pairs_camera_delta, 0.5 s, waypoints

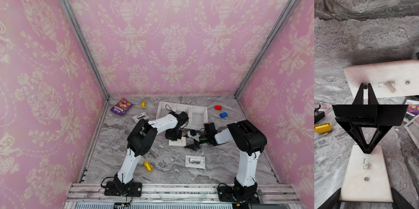R 192 252 931, -91 23 34, 6 -75 66, 70. L 106 237 927, 3 66 75, 98 14 -16, 5. Camera 897, -3 -65 -76

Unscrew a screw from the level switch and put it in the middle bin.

R: position x=-1 y=-2 z=+0 rotation rx=-0.1 ry=-0.2 rz=+0.1 grip=-22 | L: position x=-1 y=+1 z=-1 rotation rx=-2.2 ry=-41.6 rz=-47.5 grip=-5
